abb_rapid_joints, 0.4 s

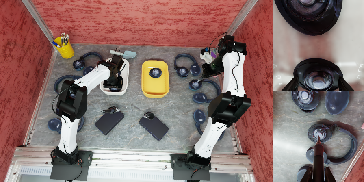R joints -13 125 128 -88 -4 -31, 427 -385 170, 11 4 -99, 32 -95 -1, 16. L joints -24 129 101 -57 -2 -23, 413 123 21, 9 0 -100, -4 -100 0, 60. Camera -26 -18 901, 43 0 -90, 3 -100 1
T_ROB_R: MoveAbsJ [-12.8,124.7,127.9,-87.6,-4.3,-30.9], vmax, fine, tool0;
T_ROB_R: g_MoveTo 15.7;
T_ROB_L: MoveAbsJ [-23.9,129.1,101.3,-57.0,-2.1,-22.5], vmax, fine, tool0;
T_ROB_L: g_MoveTo 59.9;

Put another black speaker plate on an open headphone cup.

T_ROB_R: MoveAbsJ [-12.7,119.8,126.2,-86.8,-4.5,-30.8], vmax, fine, tool0;
T_ROB_R: g_MoveTo 0.0;
T_ROB_L: MoveAbsJ [-24.1,130.1,100.9,-56.9,-2.2,-22.6], vmax, fine, tool0;
T_ROB_L: g_MoveTo 24.8;
